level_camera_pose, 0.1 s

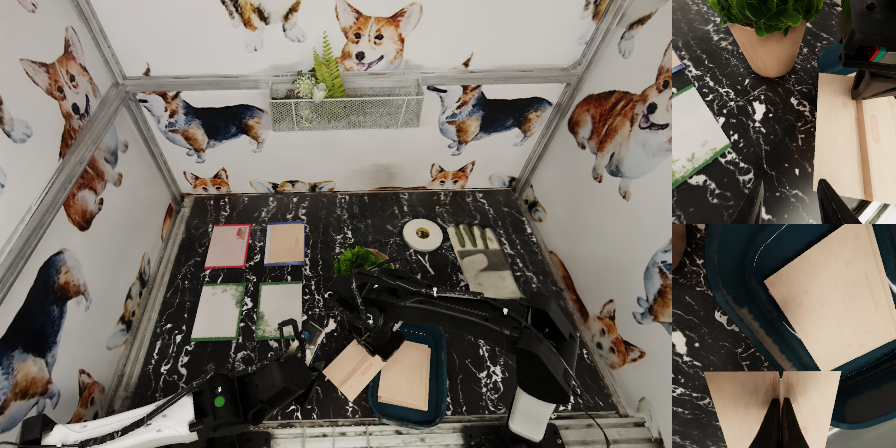R 78 783 297, 2 100 -1, 71 -2 -70, 2. L -54 752 262, 45 65 62, 81 0 -58, 41. Camera 894, 0 77 64, 100 1 0
R520696324502600499571498430002 L486688315545565562581500442041

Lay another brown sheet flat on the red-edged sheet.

R519695324500600499571499430000 L486689315544565562581500442042
